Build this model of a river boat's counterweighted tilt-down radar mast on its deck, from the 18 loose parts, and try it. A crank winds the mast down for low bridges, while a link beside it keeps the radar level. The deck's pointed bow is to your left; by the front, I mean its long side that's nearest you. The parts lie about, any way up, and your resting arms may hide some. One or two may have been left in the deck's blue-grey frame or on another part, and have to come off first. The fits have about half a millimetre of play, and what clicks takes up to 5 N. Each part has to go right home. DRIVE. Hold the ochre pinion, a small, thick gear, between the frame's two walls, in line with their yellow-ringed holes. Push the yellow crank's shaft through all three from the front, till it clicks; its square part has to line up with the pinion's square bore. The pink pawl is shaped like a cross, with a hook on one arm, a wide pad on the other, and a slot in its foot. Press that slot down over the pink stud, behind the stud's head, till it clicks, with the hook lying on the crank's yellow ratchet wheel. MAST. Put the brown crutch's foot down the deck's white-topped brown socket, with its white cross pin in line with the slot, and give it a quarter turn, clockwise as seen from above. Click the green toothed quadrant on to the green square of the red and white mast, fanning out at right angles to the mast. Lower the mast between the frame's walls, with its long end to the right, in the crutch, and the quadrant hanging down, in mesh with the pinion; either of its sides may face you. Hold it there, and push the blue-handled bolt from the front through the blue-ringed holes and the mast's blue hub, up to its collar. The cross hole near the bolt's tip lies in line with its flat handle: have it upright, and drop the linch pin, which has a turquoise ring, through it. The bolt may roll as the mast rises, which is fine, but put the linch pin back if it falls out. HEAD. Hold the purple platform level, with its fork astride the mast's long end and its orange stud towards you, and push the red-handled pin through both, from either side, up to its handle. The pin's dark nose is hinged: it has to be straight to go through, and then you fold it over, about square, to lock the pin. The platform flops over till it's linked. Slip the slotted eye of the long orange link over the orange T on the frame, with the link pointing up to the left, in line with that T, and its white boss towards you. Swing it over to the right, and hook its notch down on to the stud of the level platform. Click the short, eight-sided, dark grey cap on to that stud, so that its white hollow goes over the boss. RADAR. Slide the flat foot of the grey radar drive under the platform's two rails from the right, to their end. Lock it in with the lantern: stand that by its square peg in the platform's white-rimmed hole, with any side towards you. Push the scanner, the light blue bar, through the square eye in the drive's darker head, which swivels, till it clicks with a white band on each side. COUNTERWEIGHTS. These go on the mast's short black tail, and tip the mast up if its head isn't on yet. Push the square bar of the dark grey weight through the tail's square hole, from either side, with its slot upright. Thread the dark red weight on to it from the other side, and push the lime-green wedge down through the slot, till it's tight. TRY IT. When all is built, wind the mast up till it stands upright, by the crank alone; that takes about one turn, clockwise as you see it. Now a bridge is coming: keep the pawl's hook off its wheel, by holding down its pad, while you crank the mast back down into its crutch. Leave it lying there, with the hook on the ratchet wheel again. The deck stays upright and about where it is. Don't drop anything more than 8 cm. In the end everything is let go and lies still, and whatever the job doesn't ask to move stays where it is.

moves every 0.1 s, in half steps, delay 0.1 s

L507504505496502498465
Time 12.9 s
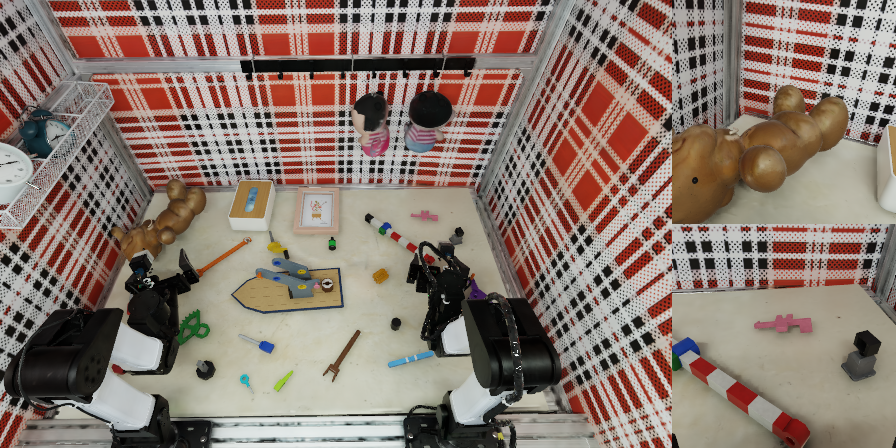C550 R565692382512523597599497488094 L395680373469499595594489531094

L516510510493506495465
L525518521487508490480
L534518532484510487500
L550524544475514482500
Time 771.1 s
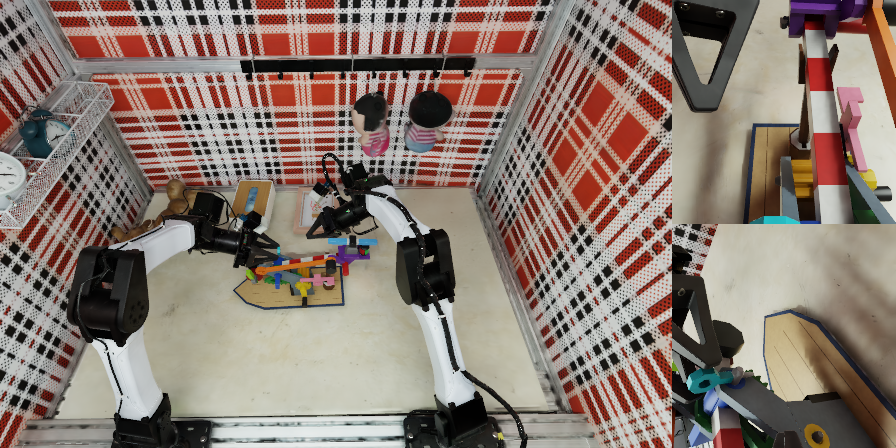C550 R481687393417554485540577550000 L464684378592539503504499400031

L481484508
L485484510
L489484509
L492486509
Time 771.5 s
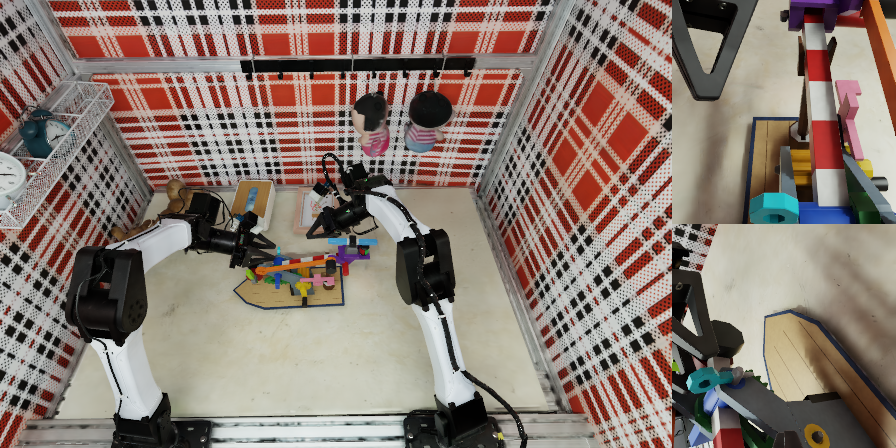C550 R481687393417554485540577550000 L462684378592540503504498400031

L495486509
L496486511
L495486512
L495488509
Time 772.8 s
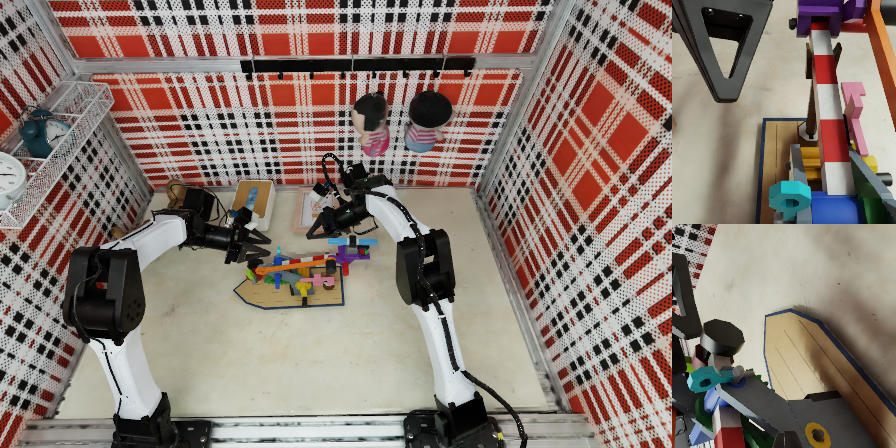C550 R481687392417554485541577549000 L458681380592539505505501400031

R518458500502502509500 L475492492
R520452499502502512500 L481496487
R520448499502502512500 L484496484
R517448496502502512500 L496492480495502504500
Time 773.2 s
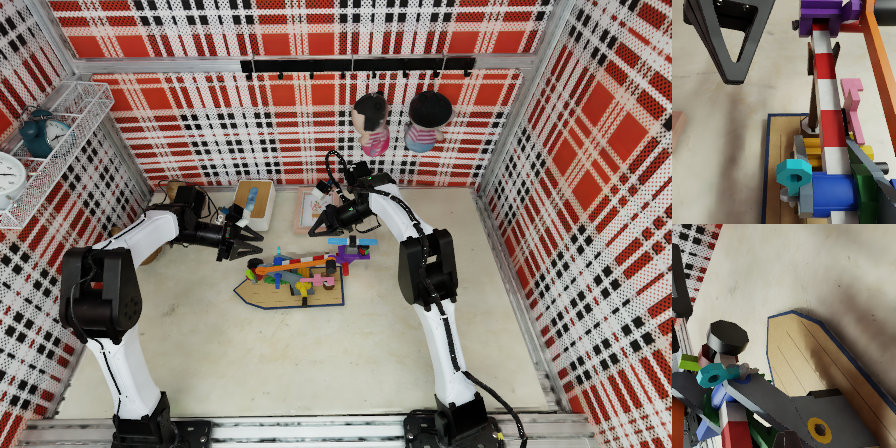C550 R483683393416552486540577549000 L454679380592539505505502400031

R519452495500502510500 L505486478
R518452493499502511500 L508480475499502506500
R518452493500502513500 L510474474504502507500
R518454493500502513500 L509470470505500509500
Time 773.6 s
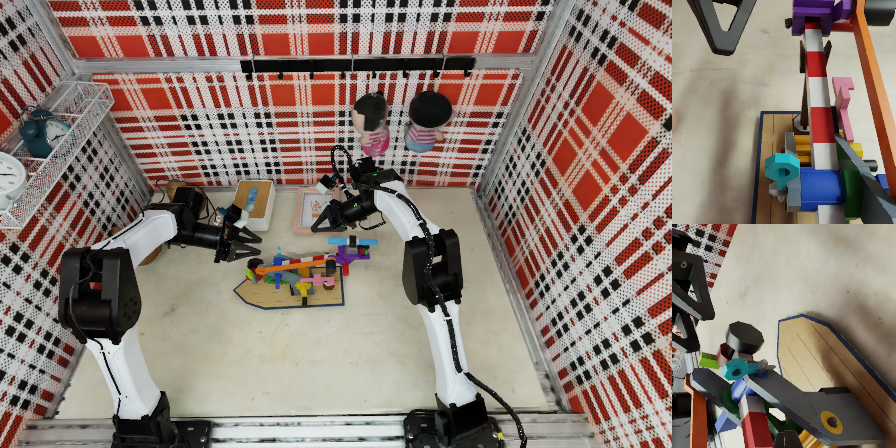C550 R485679393414550487538578549000 L454678378592539505505500400031

R518454493502502512500 L510474465505500512500
R517452496502502512500 L512482464503500513500
R517452496502502512500 L510490465502498514500
R517454496502502512500 L510494465499498514500
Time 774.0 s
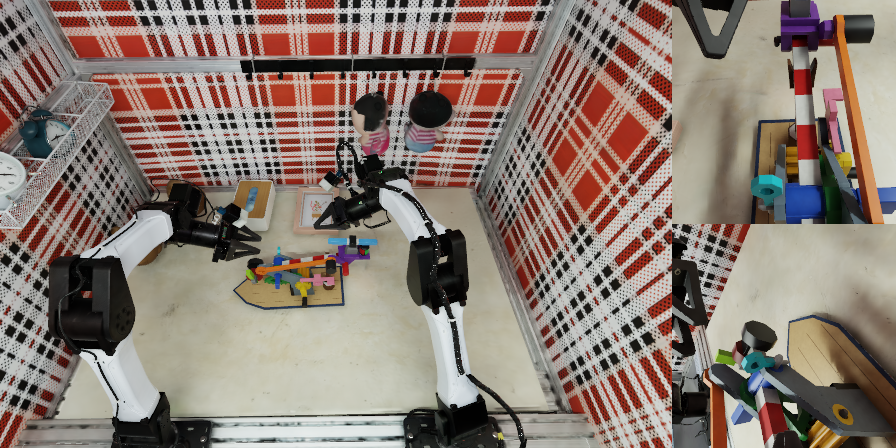C550 R487675392413548488537579549000 L455673375591541506504505400031

R518454493500502513500 L509492467500496516500
R518454493500502513500 L509490470502496514500
R518454493500502513500 L509492470503496516500
R518454493502502512500 L509494470503494516500
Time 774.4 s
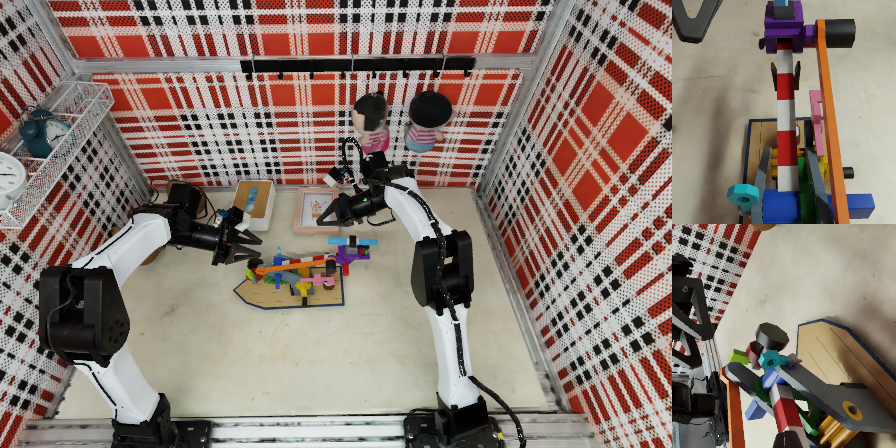C550 R489671392411544490534580550000 L457671371589545506504506400031

R518454493502502512500 L509496470503494516500
R516454492502502512500 L509496470503494516500
R518454490500502513500 L505494472504494517500
R518454490500502513500 L505496472506492516500
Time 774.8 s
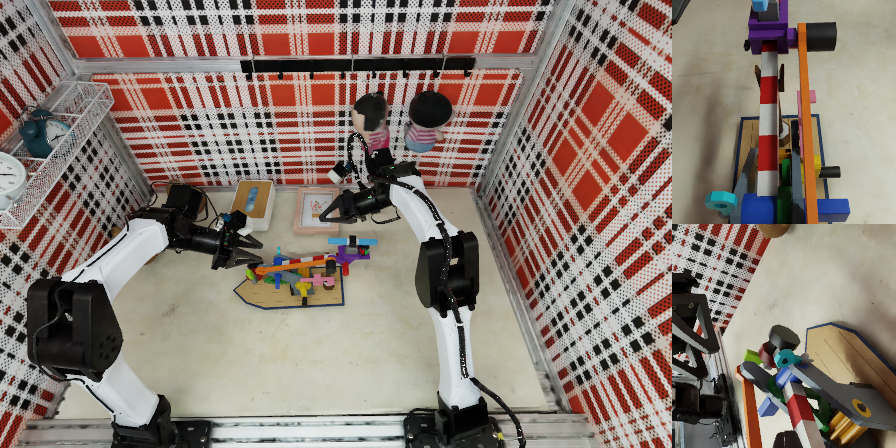C550 R490667391410542491532580550000 L458669366587550508504508400031

R518454493500502513500 L505498472506492516500
R518456493502502512500 L504500471506490516500
R516456492502502512500 L504498473506490516500
R518456490500504513500 L504498473506488516500
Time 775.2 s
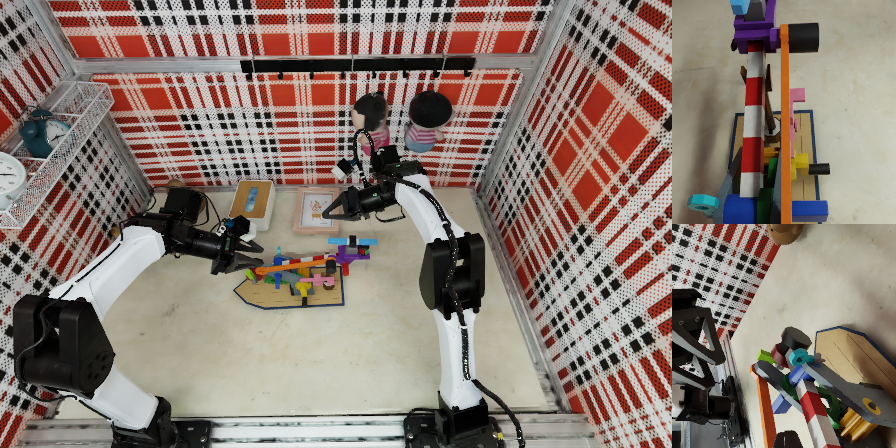C550 R492663390408539492530581551000 L459668362584554510506510401031

R518454490500504513500 L502498475507488518500
R518454493502502512500 L502500475507486518500
R517452496503502513500 L500502474510484518500
R518454493503502513500 L500504474510482518500
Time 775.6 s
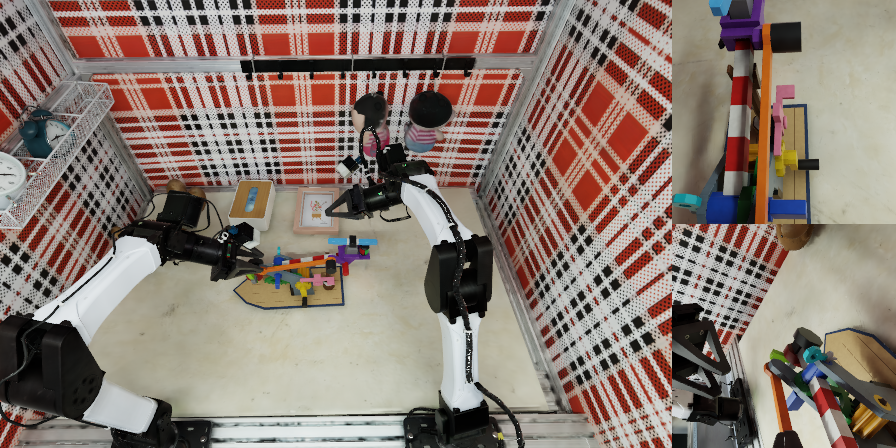C550 R494659389407536494528582550000 L460666357580559514508513401031

R518450490503502513500 L498502476513478518500
R518448487503502513500 L496500480515474518500
R518450487503502513500 L495502481515470518500
R518454487503502513500 L491502486518466516500
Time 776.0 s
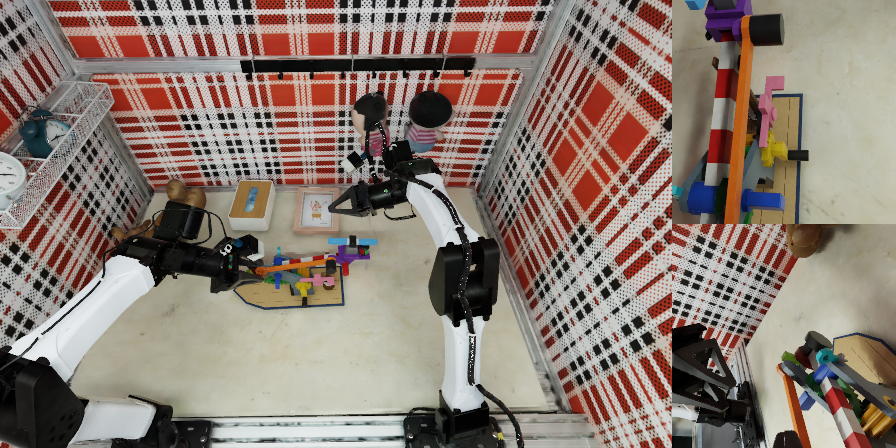C550 R496654388406533495526582551000 L461666351575563521512518402031

R519458489502502512500 L490502491519460513500
R518456490503502513500 L487502500519456510500
R518456490503502513500 L488500507522452508500
R518456487503502513500 L487498519523450502500
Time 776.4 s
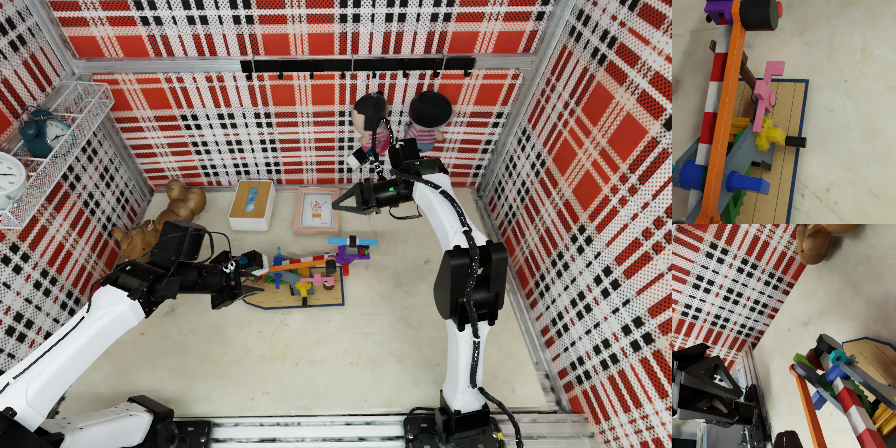C550 R498650387405530496524582552000 L461667346567566534522525406031

R519456489503500513500 L488496526523448499500
R519456489503500513500 L487492534523446494500
R520456486503500513500 L489488537524446491500
R520454483505500512500 L491486539524446485500
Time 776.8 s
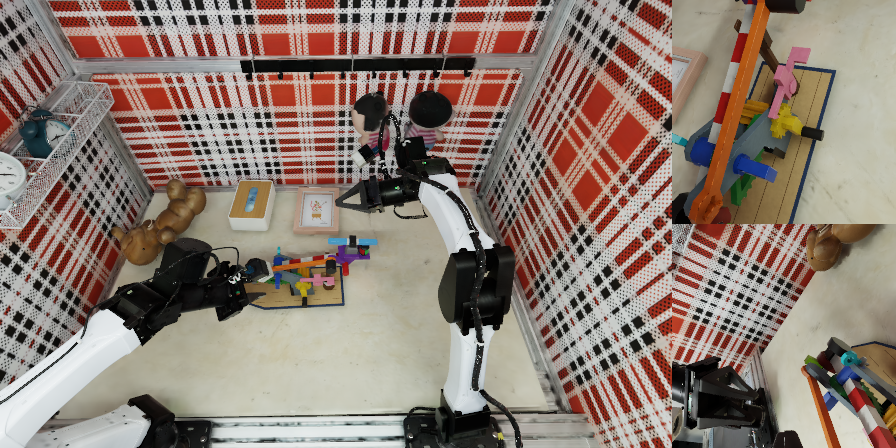C550 R500646386404526498521582553000 L461669345557564551539533414031

R521450478505500512500 L493482542524446482500
R521452478503500513500 L495478544523446478500
R521458478503500513500 L497476544524446475500
R521460478502500512500 L500476544522446474500
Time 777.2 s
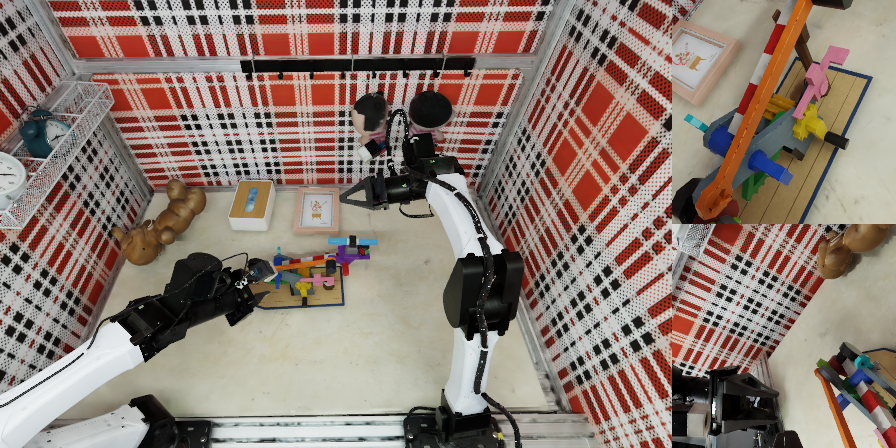C550 R502641384403523499519581555000 L462671347550560562554535423031

R520460481503500513500 L502478543523446471500
R520458481503500513500 L505482543521448469500
R522458479503500513500 L505486540521448469500
R520456481503500513500 L505484537518450469500
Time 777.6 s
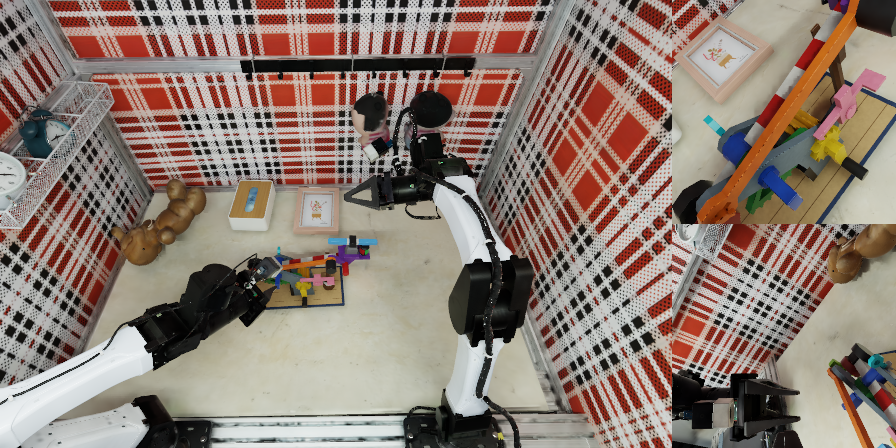C550 R505636381402519500516581556000 L465673350541552575570534437031

R520458481503500513500 L505482535520452468500
R521460478503500513500 L504484530518456469500
R521460478505500512500 L503488526520458471500
R521462478505500512500 L502488522518460472500
